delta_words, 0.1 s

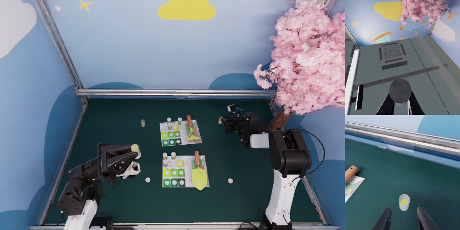R 299 825 673, -37 41 84, 92 0 40, 37. L -101 468 269, 87 -43 22, -25 0 97, 19. Camera 895, 1 76 65, 100 -1 0

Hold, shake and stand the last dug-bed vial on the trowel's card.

R open 1 L tipaway 0 close 14
